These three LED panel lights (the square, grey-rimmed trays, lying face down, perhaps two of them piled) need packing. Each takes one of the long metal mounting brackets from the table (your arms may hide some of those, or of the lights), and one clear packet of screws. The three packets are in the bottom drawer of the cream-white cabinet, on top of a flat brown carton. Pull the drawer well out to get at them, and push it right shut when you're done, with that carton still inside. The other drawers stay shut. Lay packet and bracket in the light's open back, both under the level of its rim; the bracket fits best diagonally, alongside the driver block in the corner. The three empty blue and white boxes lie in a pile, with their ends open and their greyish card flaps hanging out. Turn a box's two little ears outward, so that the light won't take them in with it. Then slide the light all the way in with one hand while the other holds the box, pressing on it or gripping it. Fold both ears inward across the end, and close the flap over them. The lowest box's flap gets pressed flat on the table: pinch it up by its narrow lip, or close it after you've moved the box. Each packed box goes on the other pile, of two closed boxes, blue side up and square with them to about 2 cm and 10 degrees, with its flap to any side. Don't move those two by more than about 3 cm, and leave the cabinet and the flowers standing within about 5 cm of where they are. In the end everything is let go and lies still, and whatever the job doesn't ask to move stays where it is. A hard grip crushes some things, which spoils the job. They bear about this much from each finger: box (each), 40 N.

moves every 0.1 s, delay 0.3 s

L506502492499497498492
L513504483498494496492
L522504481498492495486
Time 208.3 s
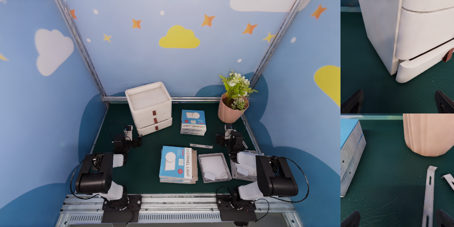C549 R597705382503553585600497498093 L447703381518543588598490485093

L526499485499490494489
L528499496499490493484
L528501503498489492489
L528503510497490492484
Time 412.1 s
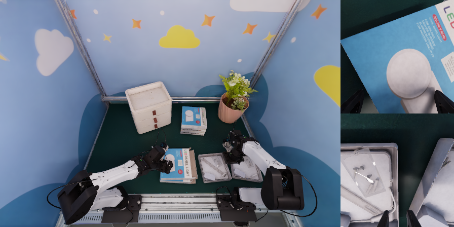C549 R595711336501600502600499509023 L500707335545581538586474456092

R500515494 L460545473487500522500
R500515494 L460545473487500522500
R500515494 L460544473487500522500
R500515494 L460544473487500522500
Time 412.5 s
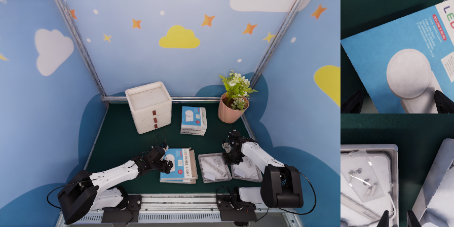C549 R595714336501600501600499509023 L500707335545581538586474456092

R500512494 L460544473487500522500
R500509493 L460545473487500522500
R500507493 L460545473487500522500
R500506492 L460544473487500522500
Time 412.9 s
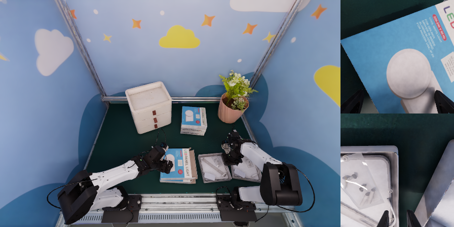C549 R595717336500600502600499509023 L500707335545581538586474456092

R500506492 L460544473487500522500
R500506491 L460545473487500522500
R500505493 L460544473487500522500
R500503496 L460544473487500522500
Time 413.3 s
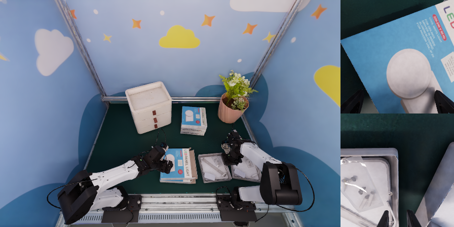C549 R595717336500600502600499509023 L500707335545581538586474456092

L460545473487500522500
L460544473487500522500
L460544473487500522500
R501500500500500500477 L460545473487500522500
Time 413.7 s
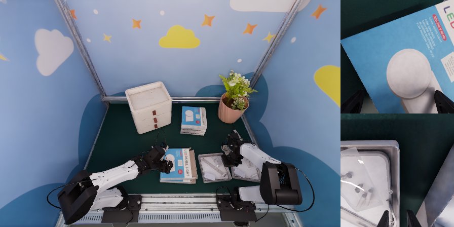C549 R595718335500600500600500509023 L500707335545581538586474456092

R501500500500500500477 L460545473487500522500
R500500500500500500492 L460544473487500522500
R501500500 L460544473487500522500
R501500500 L460544473487500522500
R501500500 L460545473487500522500
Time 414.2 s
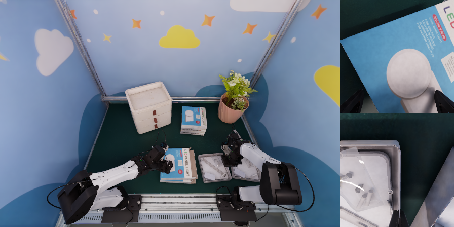C549 R595718335500600500600500509002 L500707335545581538586474456092

R500486494497500500499 L460544473487500522500
R500472489495500500499 L460544473487500522500
R499459490495501500499 L460545473487500522500
R497450495 L460544473487500522500
R495448498500502500499 L460544473487500522500
R494450496499503499499 L460544473487500522500
R491451494498505499499 L460544473487500522500
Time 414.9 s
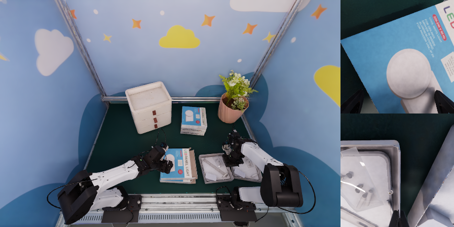C549 R595711334501600497600499509002 L500707335545581538586474456092

R489451495499506499499 L460544473487500522500
R487458498500509498499 L460545473487500522500
R485464500502510498499 L460545473487500522500
R483477499501511497499 L460544473487500522500
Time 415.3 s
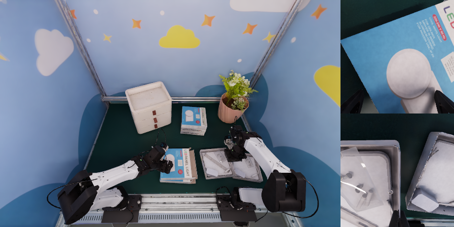C549 R594697335503600498600497508002 L500707335545581538586474456092

R482486498501512497499 L460545473487500522500
R482500498500511496499 L460545473487500522500
R483508500500509496499 L460544473487500522500
R488509502501508497499 L460545473487500522500
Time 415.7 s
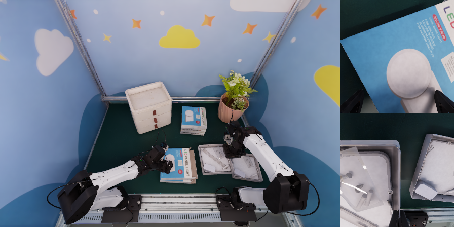C549 R589691336506600500600494502002 L500707335545581538586474456092

R492512502501506497499 L460545473487500522500
R494511503502505497499 L460544473487500522500
R493511504503503498499 L460545473487500522500
R493509504503503498499 L460545473487500522500
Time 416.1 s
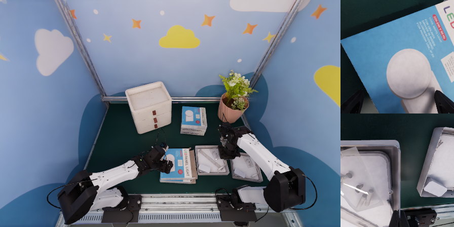C549 R585694335509600497600491497002 L500707335545581538586474456092

R495505505503502499499 L460544473487500522500
R495504505503502499499 L460544473487500522500
R494504504502502499499 L460545473487500522500
R493505503 L460545473487500522500
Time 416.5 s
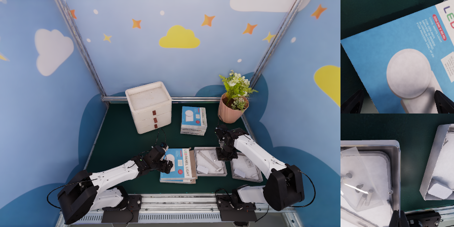C549 R583698335512599497599488496002 L500707335545581538586474456092

R493506502 L460544473487500522500
R495504503 L460545473487500522500
R496501502 L460545473487500522500
R497499502 L460544473487500522500
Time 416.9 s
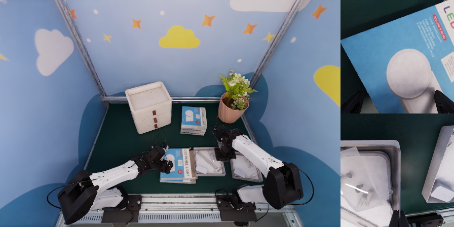C549 R582700335512599497599487495002 L500707335545581538586474456092

R497498502 L460544473487500522500
R497498501 L460544473487500522500
R497498501 L460544473487500522500
R498498502 L460544473487500522500
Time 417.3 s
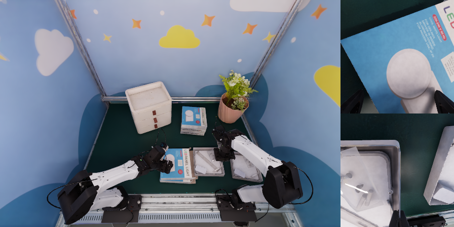C549 R582701335512599498599488495002 L500707335545581538586474456092

R499498502 L460545473487500522500
R499498502 L460545473487500522500
R499498502 L460545473487500522500
R499498502 L460545473487500522500
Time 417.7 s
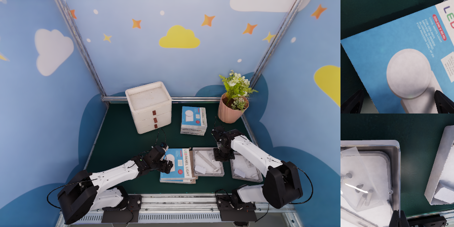C549 R581701335513599498599487494002 L500707335545581538586474456092

R500498502 L460544473487500522500
R500498502 L460544473487500522500
R500498502 L460544473487500522500
R499498502 L460545473487500522500
R499498502 L460545473487500522500
L460544473487500522500
L460544473487500522500
L460545473487500522500
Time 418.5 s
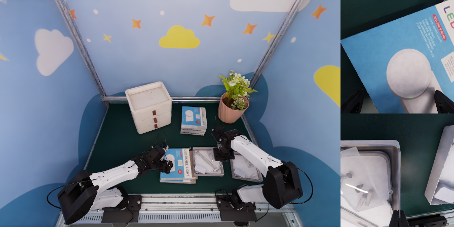C549 R581701336513599498599487494002 L500707335545581538586474456092

L460545473487500522500
R499501497 L460544473487500522500
R497501495 L460545473487500522500
R496502492 L460545473487500522500
R496502490500500499499 L460544473487500522500
R498502491 L460544473487500522500
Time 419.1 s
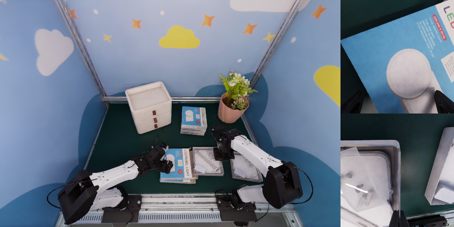C549 R581701336513599499599487494002 L500707335545581538586474456092

R501502492 L460544473487500522500
R503503492 L460544473487500522500
R503503492 L460545473487500522500
R503503492 L460545473487500522500
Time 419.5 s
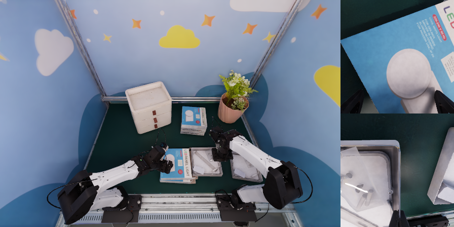C549 R579700335513599500599487495002 L500707335545581538586474456092

R503503492 L460544473487500522500
R503502494 L460544473487500522500
R502501497 L460545473487500522500
R501501498 L460544473487500522500
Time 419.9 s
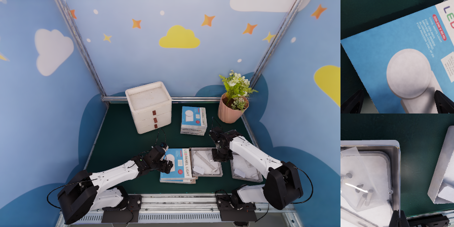C549 R579701334513599499599487494002 L500707335545581538586474456092

L460544473487500522500
L460544473487500522500
L460545473487500522500
L460544473487500522500
